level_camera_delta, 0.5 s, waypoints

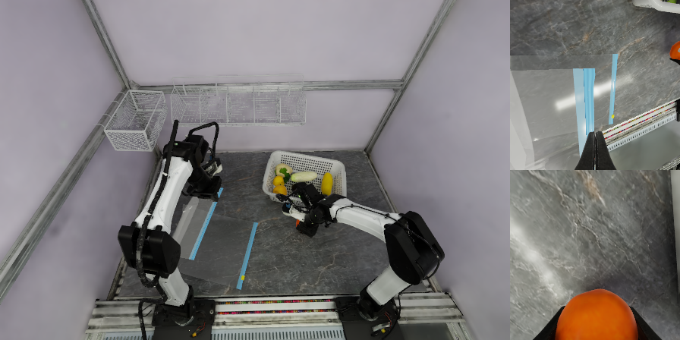R 200 836 407, -15 97 20, 47 -11 88, 57. L -136 648 416, 28 96 3, 93 -27 -23, 3. Camera 886, 0 77 64, 100 0 0

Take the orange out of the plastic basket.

R499523497499502499495 L500500500500500500497
